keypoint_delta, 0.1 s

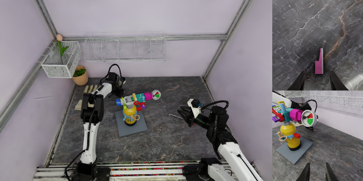R 248 638 387, -69 24 68, 70 0 71, 28. L -124 846 667, 25 87 42, 85 1 -52, 42. Camera 878, 0 77 63, 100 0 0

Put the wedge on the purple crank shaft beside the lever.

R500500500503500503497500497 L504513503500500500500500499
